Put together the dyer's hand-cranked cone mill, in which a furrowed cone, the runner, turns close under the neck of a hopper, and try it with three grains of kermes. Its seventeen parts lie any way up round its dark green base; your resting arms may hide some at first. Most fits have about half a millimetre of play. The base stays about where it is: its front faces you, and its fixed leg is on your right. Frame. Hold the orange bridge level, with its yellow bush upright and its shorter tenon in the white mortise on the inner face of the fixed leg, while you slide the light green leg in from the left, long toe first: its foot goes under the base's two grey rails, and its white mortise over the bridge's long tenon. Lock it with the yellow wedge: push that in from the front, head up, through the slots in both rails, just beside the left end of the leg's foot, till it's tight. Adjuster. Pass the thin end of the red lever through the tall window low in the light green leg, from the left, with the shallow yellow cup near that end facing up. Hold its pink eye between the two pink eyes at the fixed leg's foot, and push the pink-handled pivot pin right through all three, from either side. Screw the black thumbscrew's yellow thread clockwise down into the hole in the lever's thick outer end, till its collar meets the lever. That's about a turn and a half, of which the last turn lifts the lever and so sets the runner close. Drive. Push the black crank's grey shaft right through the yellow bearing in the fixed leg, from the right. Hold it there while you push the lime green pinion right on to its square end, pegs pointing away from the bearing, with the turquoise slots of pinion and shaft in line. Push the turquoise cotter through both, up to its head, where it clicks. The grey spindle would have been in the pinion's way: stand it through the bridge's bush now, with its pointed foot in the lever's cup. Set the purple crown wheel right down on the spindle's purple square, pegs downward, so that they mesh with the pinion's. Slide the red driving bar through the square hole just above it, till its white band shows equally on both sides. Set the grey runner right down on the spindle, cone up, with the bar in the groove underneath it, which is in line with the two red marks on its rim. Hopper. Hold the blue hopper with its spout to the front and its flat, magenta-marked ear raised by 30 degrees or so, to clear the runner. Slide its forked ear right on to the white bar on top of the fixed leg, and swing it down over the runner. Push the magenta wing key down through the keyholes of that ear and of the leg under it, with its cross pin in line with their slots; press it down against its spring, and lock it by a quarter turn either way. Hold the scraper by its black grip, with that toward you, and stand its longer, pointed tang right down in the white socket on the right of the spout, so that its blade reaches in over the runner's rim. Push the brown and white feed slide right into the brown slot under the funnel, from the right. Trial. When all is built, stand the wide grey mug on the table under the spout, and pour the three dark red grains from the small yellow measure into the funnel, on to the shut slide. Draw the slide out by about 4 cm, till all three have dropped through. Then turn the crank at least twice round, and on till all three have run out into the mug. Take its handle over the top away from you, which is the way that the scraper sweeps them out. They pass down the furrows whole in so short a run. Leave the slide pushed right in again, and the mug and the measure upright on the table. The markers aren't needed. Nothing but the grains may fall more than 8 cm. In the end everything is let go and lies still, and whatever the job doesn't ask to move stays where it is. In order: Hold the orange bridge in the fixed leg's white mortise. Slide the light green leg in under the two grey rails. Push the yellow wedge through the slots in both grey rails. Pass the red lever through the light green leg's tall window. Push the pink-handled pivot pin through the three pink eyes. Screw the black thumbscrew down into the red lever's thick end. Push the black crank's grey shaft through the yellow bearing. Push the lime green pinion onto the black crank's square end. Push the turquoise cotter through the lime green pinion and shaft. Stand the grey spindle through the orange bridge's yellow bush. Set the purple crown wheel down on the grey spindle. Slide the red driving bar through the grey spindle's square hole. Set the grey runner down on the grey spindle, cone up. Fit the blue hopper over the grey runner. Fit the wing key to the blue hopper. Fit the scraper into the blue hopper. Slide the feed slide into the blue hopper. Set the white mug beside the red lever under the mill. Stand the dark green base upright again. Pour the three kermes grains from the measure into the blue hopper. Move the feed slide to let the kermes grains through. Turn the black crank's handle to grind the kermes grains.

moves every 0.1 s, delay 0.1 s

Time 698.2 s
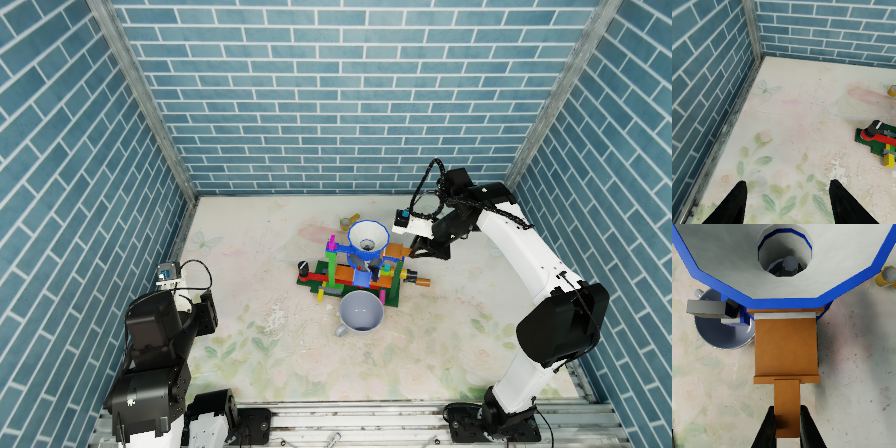C550 R545670368451587511518498598016 L428653330484552584598499519059

hold
hold
hold
hold
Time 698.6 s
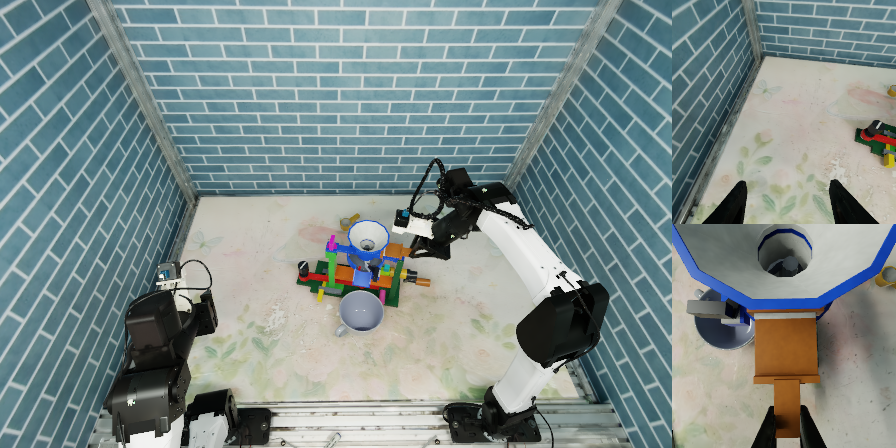C550 R545670368451587511518498598016 L428653330484552584598499519059

hold
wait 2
R500500500501501500514
R500500500501501500514
R501500500501501500509
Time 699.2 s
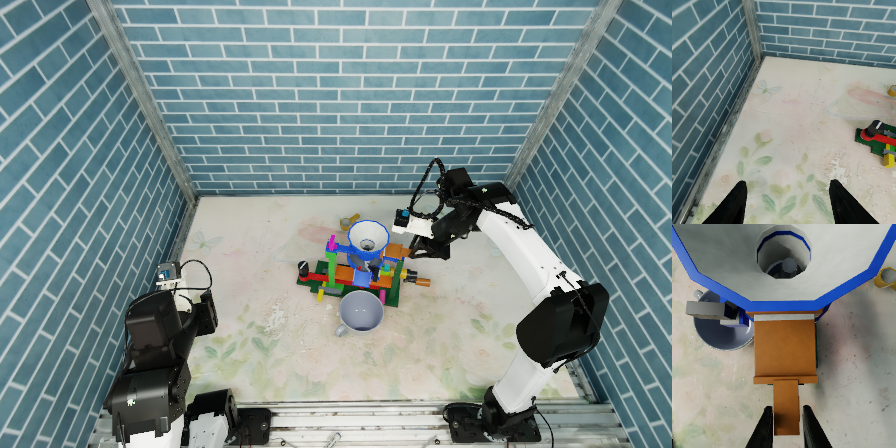C550 R545670369451586512518497598025 L428653330484552584598499519059

R502501498
R502501497
R502502496
R502501496
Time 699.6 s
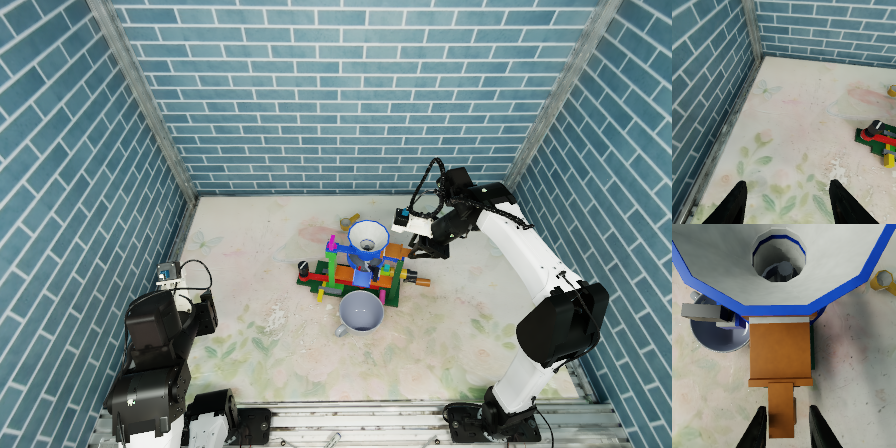C550 R545670369450586512518496598029 L428653330484552584598499519059

R502499497
R501497498
R501497499
R501498499
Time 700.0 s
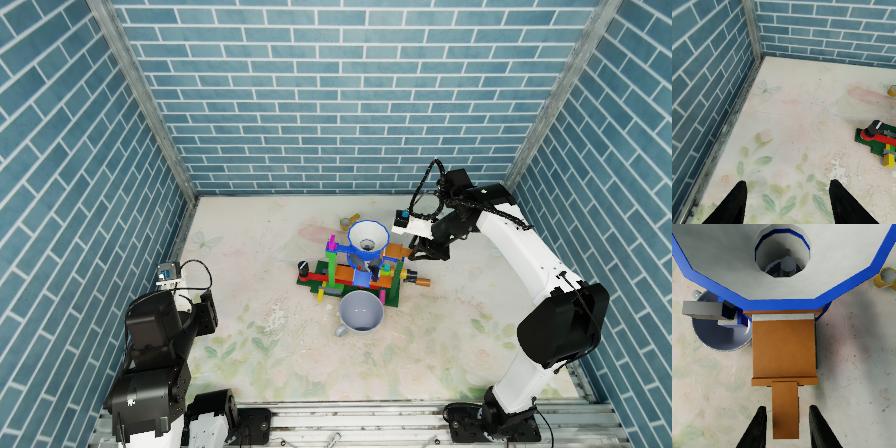C550 R545670369451586512519497598029 L428653330484552584598499519059

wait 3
R502501500
R504501500
R509502498
R512502497
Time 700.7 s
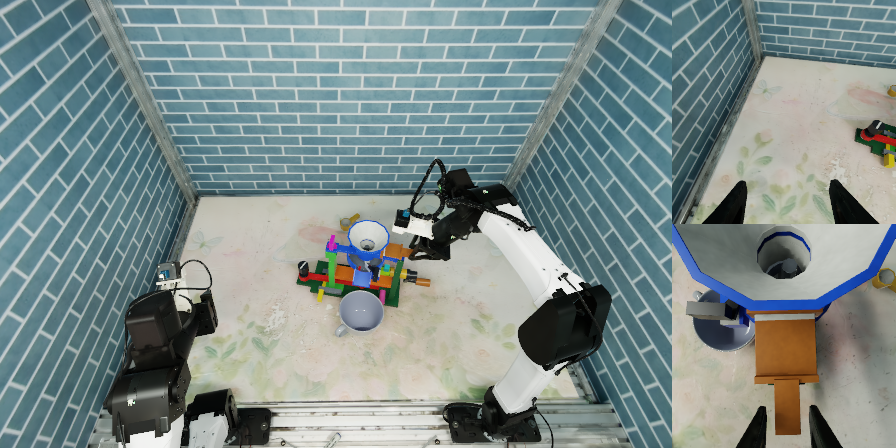C550 R545670368450586512519497598029 L428653330484552584598499519059

R514501497
R513499497
R511500496
R510500496
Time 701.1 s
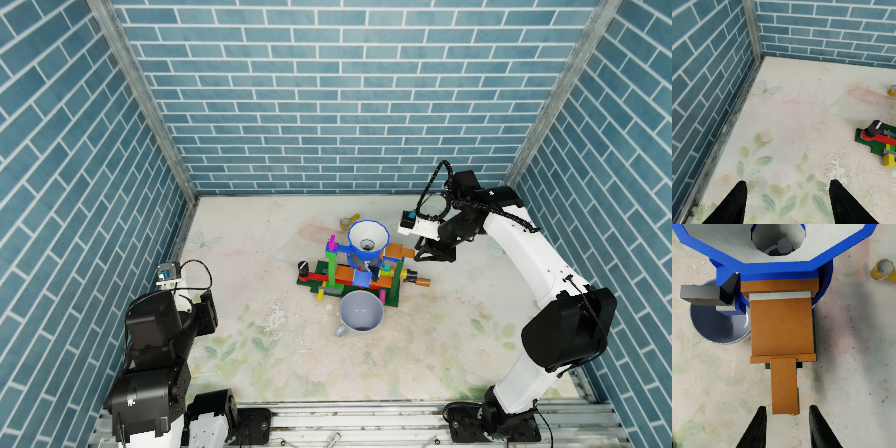C550 R549670368451586513521497598029 L428653330484552584598499519059

R510501495
R507500495
R506500495
R504499495
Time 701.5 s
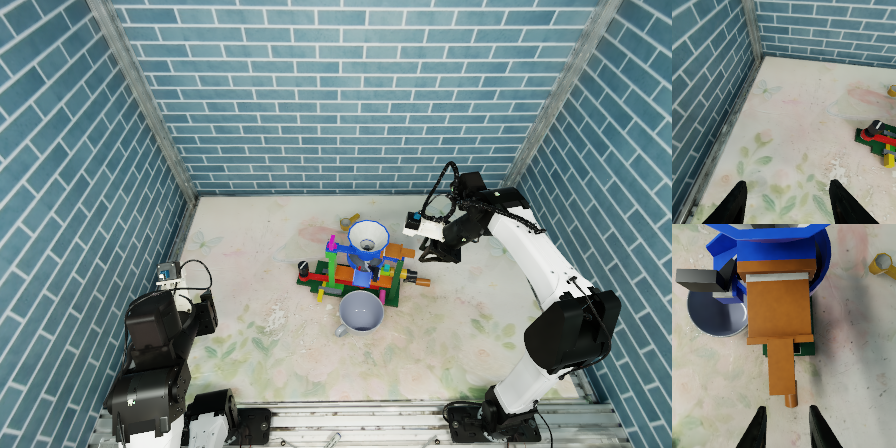C550 R552671368452586514521496598029 L428653330484552584598499519059

R504499495
R502500495
R501499495498498501476
R500499496498498501476
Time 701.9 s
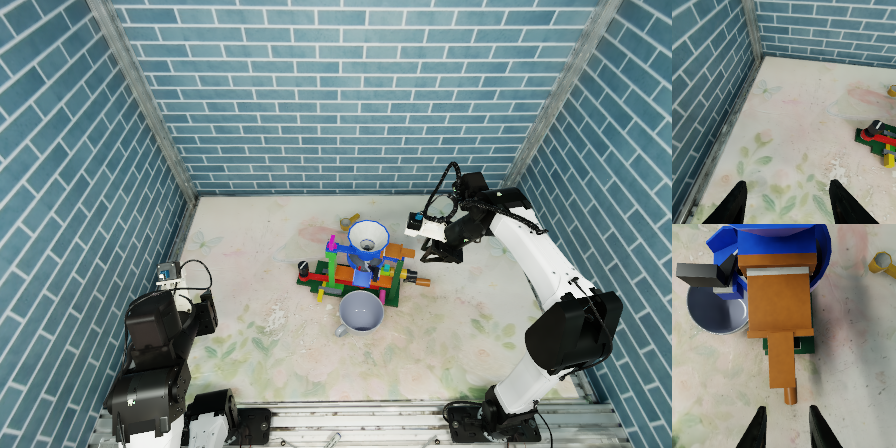C550 R553671367452587514520496598023 L428653330484552584598499519059

R500499496498498501489
R500499498
hold
hold
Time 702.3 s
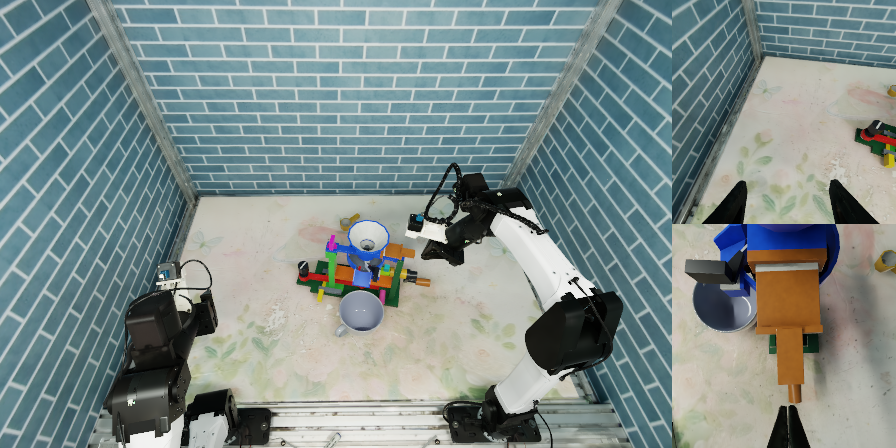C550 R553671366451587512519498598002 L428653330484552584598499519059

R499499502
R499499503
R500499503
R500501502
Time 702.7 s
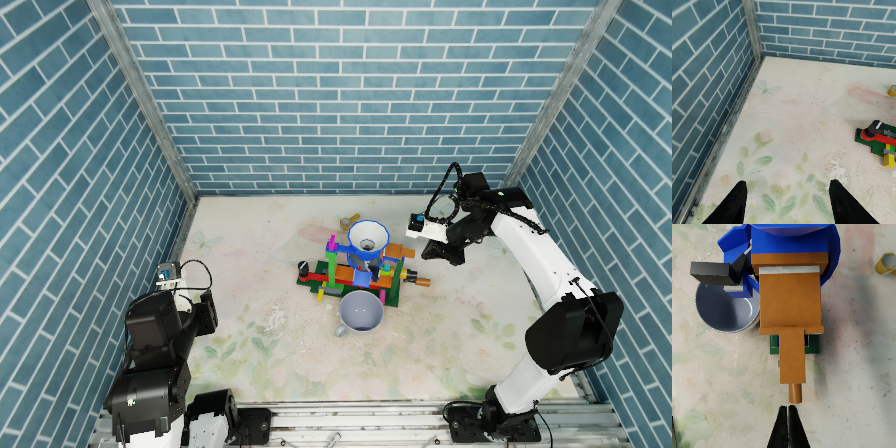C550 R553670366451586512518497598002 L428653330484552584598499519059

R500502501
R500503501
R500503501
R500503501
hold
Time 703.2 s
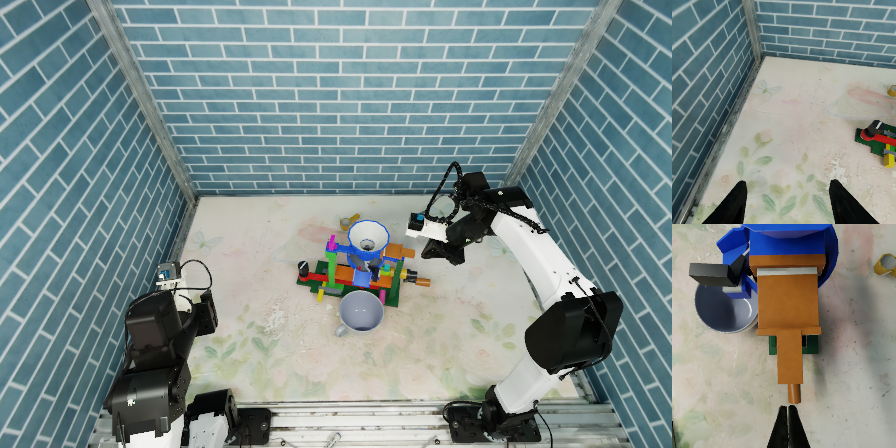C550 R553670366451586511518497598002 L428653330484552584598499519059

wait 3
R497500500
R494500500
R491500501
R493500501
R491500502
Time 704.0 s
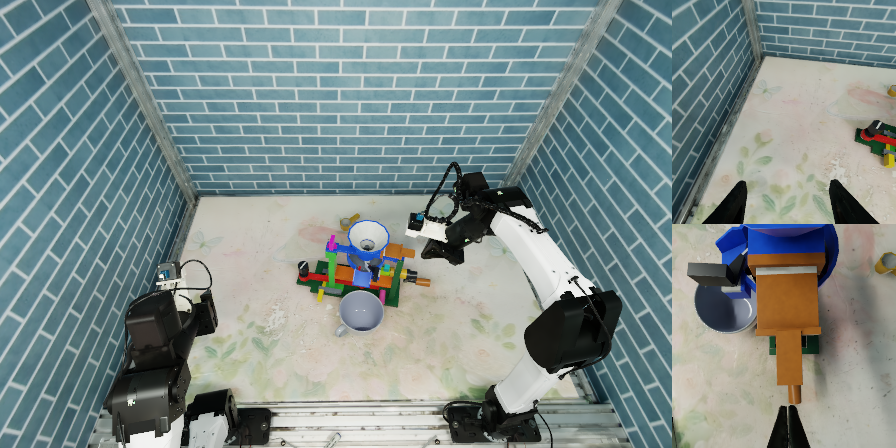C550 R553671366451586511519498598002 L428653330484552584598499519059

R489499503
R489499504
R488499505
R489498505
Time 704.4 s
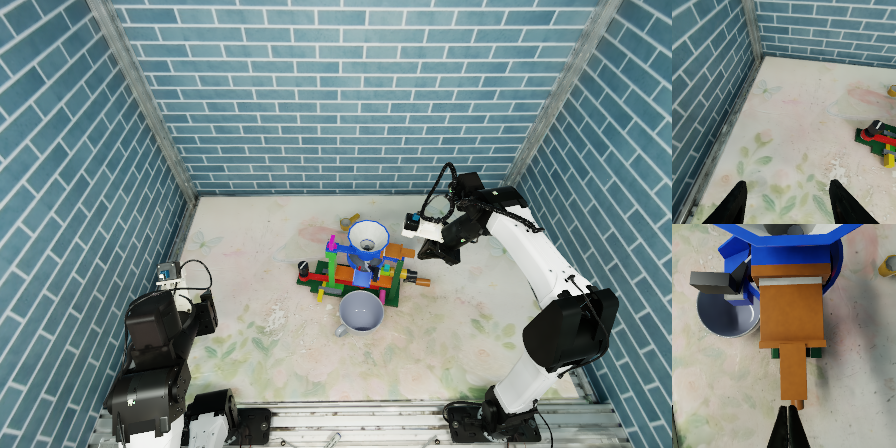C550 R550671366450586510518499598002 L428653330484552584598499519059

R490498505
R489498505
R488499505
R488500505
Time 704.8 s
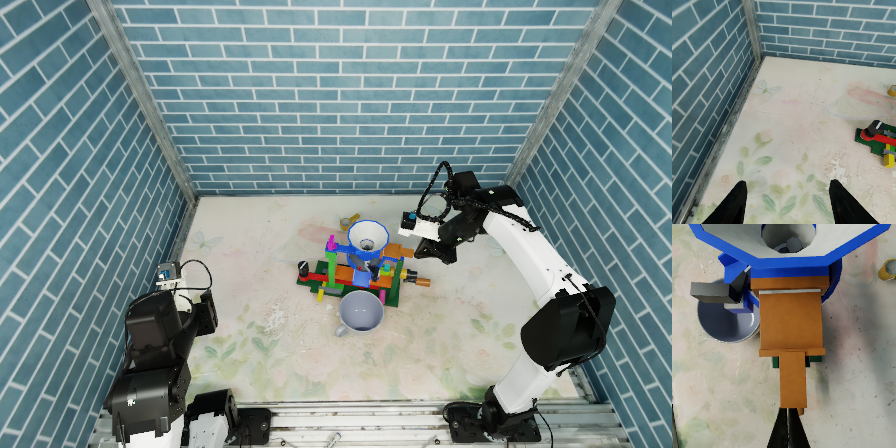C550 R549671367450586510519499598002 L428653330484552584598499519059

R488500505
R488500506
R489499506503500499500
R489498506503500499500
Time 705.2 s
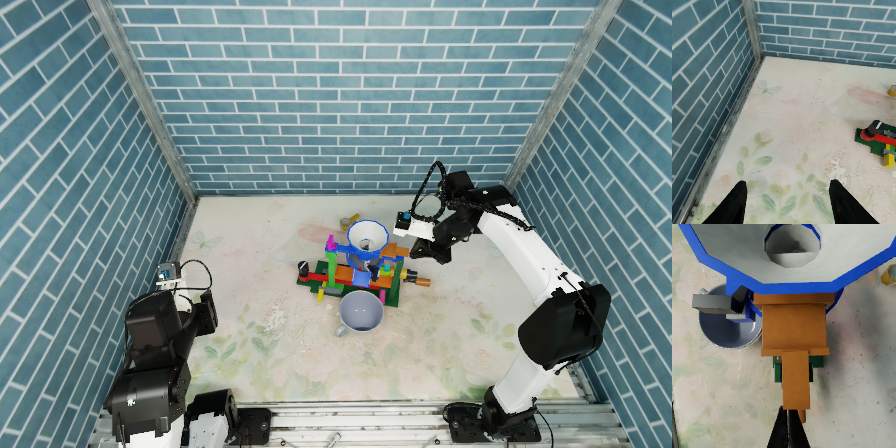C550 R545671367450586509518500598002 L428653330484552584598499519059

R489499506503501499500
R490499506503501499500
R490499506503501499500
R490499507503501498500
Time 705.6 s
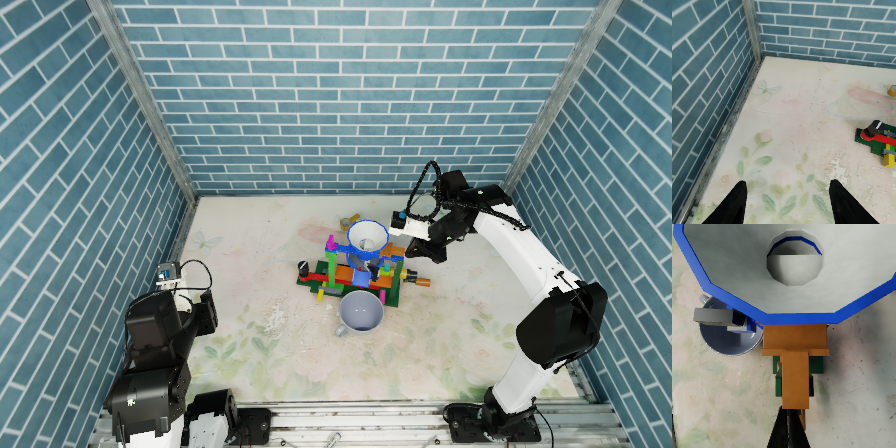C550 R543671367449586509518500598002 L428653330484552584598499519059

R491499507503501498500
R493499506503501498500
R497500505502501498500
R498500505503501498500
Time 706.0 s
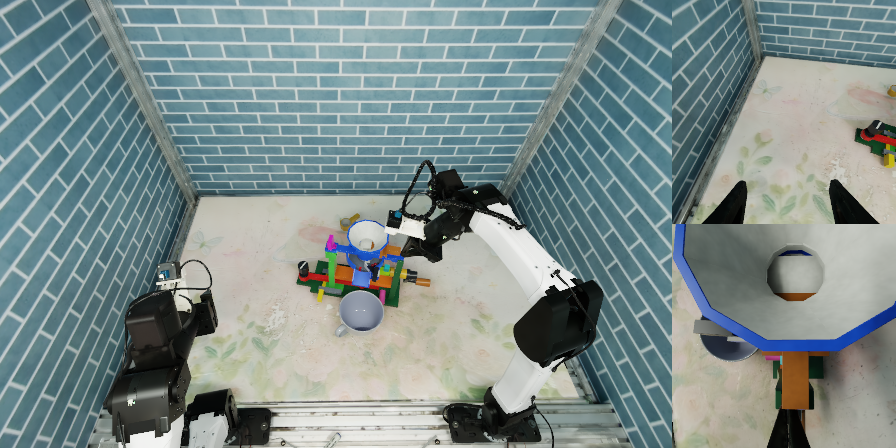C550 R541670368449585509517500598002 L428653330484552584598499519059

R498500505503501498500
R498500504503501498500
R499500503
R500500503
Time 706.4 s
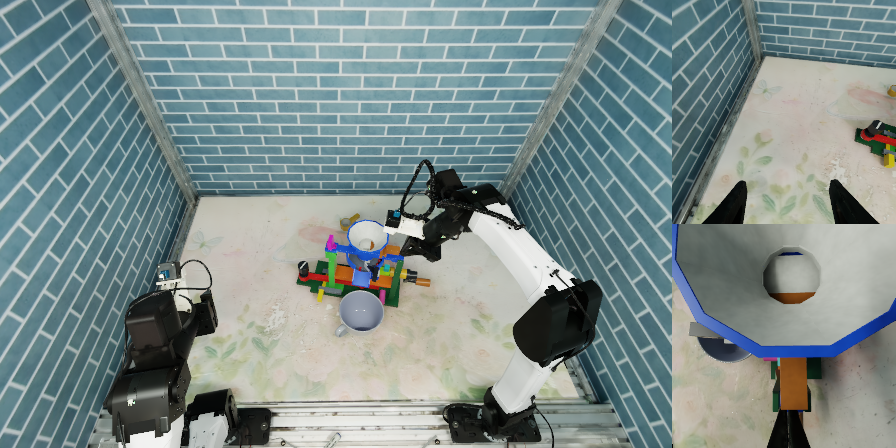C550 R540671368450586511518498598002 L428653330484552584598499519059

R500499502
R500499500
hold
hold
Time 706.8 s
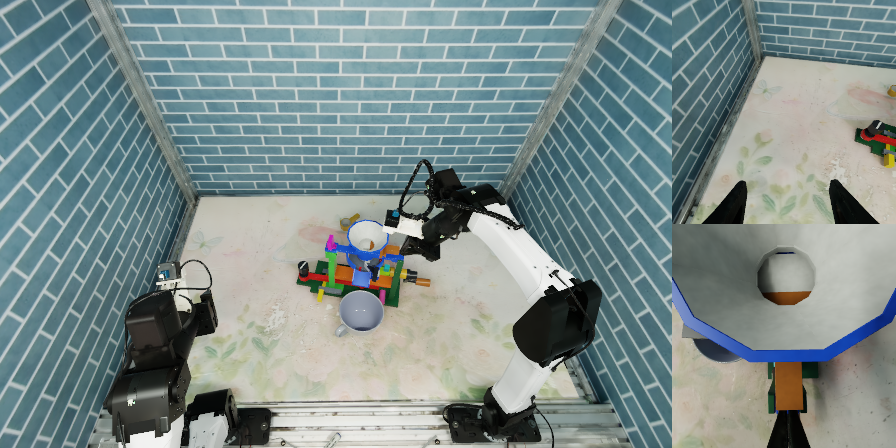C550 R540671369451586512518497598002 L428653330484552584598499519059

hold
hold
hold
hold
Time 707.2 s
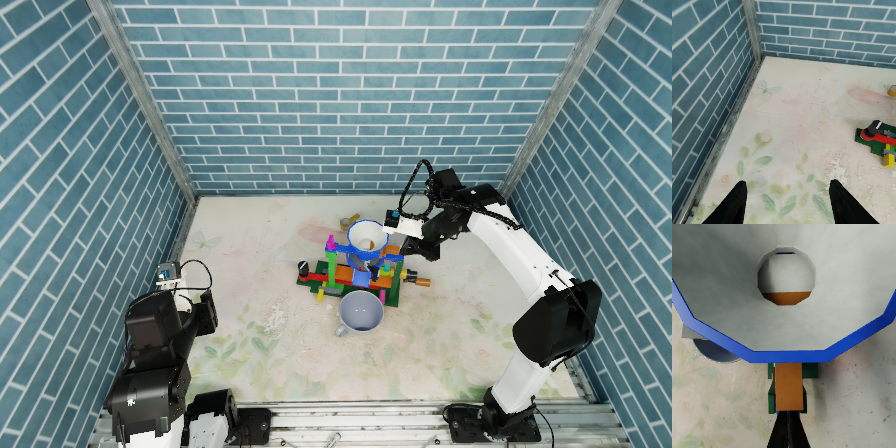C550 R540671369451586512518497598002 L428653330484552584598499519059

hold
hold
hold
hold
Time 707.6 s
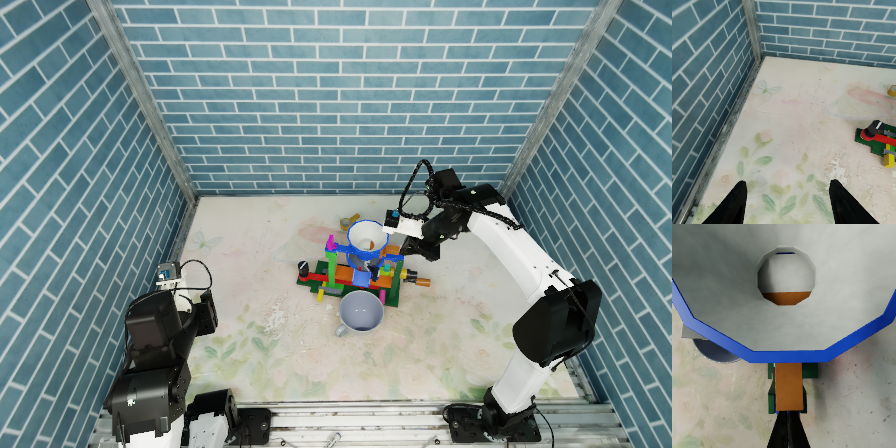C550 R540671369451586512518497598002 L428653330484552584598499519059

hold
hold
hold
hold
